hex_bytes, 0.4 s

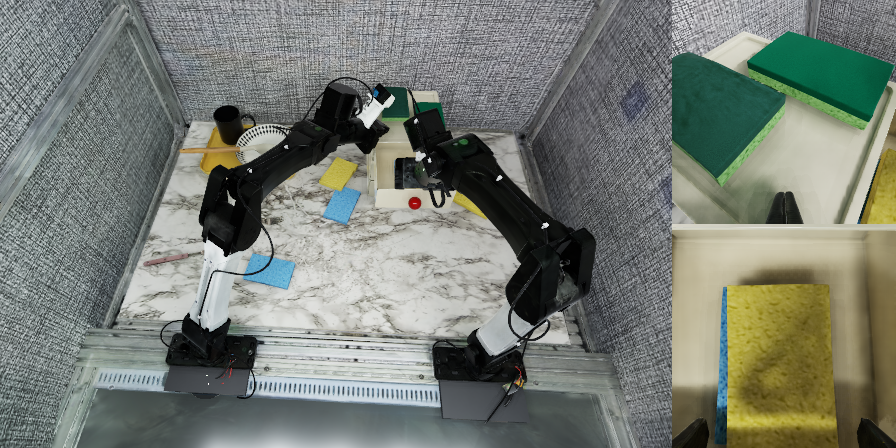R 194 680 559, 2 85 52, 100 0 -4, 83. L 120 662 703, 76 42 49, 53 2 -85, 0. Camera 900, 0 84 54, 100 0 0

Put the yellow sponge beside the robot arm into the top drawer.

8DD80B5787F980C806190800800800800800800FFF
